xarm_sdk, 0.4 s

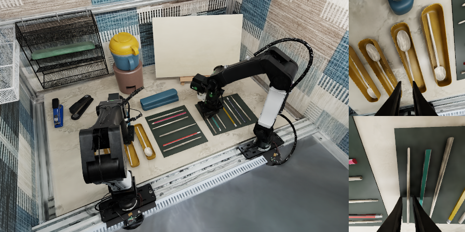R 232 -164 22, 8 1 -100, -8 -100 -1, 22. L 209 246 69, 14 -4 -99, -36 -93 -1, 22. Camera -382 294 851, 61 -28 -74, -42 -91 0
right.set_servo_cartesian([231.6, -164.5, 21.9, -179.2, -4.3, -4.4])
right.set_gripper_position(199)
left.set_servo_cartesian([208.9, 245.7, 69.1, -179.3, -8.3, -21.0])
left.set_gripper_position(196)

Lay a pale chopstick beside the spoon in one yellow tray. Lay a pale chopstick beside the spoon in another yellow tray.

right.set_servo_cartesian([233.1, -162.8, 23.7, -178.9, -4.2, -4.4])
left.set_servo_cartesian([192.5, 178.3, 76.2, -178.6, -8.7, -40.4])
left.set_gripper_position(202)
